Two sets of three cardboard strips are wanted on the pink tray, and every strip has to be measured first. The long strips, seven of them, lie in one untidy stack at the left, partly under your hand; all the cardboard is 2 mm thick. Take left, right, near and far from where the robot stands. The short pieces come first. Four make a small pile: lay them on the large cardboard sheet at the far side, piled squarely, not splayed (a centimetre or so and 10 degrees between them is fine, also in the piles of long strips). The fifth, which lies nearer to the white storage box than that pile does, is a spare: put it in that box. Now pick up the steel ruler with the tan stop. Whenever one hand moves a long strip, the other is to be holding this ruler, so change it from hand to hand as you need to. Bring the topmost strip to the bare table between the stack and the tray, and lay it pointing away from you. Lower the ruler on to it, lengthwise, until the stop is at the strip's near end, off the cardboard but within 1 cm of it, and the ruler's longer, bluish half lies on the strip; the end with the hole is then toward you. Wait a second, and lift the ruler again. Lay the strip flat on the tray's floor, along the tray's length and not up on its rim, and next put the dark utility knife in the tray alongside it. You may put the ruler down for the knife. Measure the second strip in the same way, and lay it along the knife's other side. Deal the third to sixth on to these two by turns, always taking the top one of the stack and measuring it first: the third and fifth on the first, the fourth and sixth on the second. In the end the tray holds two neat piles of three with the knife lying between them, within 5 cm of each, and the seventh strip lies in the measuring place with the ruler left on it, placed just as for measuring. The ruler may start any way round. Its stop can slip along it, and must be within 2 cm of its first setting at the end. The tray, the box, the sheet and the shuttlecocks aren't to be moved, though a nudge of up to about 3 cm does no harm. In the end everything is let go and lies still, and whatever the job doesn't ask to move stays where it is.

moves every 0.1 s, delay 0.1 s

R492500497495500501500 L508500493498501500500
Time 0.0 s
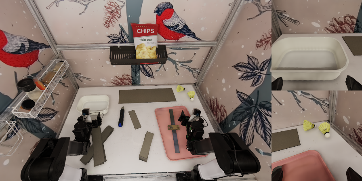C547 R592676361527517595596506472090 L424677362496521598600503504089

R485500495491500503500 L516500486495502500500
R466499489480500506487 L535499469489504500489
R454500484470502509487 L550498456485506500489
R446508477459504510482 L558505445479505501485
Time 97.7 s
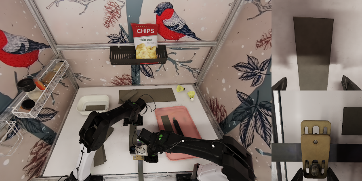C547 R511692297472596493498507600032 L495697350499600509600501502079

R470518516 L496466495
R485517508 L495477493
R492515505 L496482495
R495512503 L498484497
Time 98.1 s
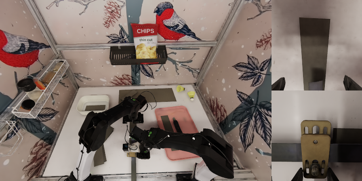C547 R503696301472596493498507600032 L494692350497600507600502502082

R497514502 L500484499502500498500
R500517500 L501484500503500497500
R502519499 L501484501503500497500
R503516498 L501487501503500497500
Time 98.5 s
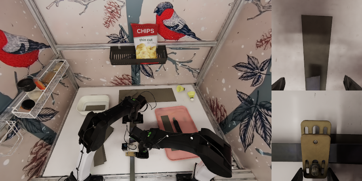C547 R501698302470595494498506600032 L494690349498600508600502502082

R503513499 L501492500
R503511499
R503511498 L500503499
R504511498 L500504499
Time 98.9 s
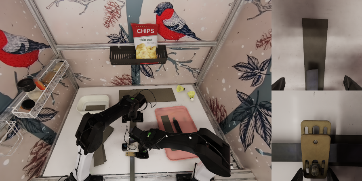C547 R501699302469595494498505600032 L494687350500599510600500502082

R504511497 L499504499
R504509498 L499504499
R502505499 L499504499
L499504499
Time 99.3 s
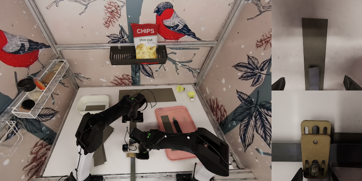C547 R502701302471595494498506600032 L494687350500600510600500502082

L499503499
L499503499
L499503499
L500502500
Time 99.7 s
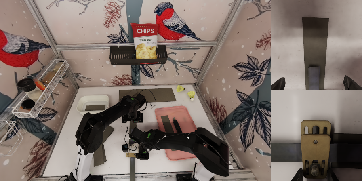C547 R502701302471595494498506600032 L494687349500600509600500502082

hold
hold
hold
R500500500498500499490
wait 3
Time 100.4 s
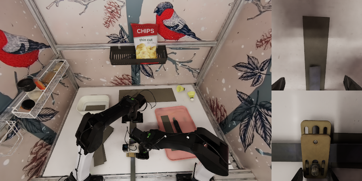C547 R502701302471595494498506600032 L494687349499600509600500502082

hold
hold
hold
hold
